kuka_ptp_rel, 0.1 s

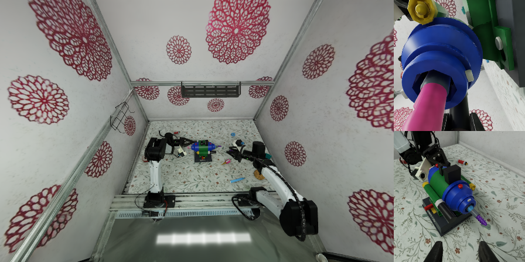R joints 2 56 32 -11 -49 -25, 268 -168 191, 53 77 -36, 82 -57 0, 35. L joints -5 130 58 70 82 111, 401 101 106, 4 -100 0, 33 1 -94, 21. Camera -137 65 878, 65 -1 -76, -2 -100 0

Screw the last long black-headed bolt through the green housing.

R: GRIP(35.4)
L: GRIP(9.3)
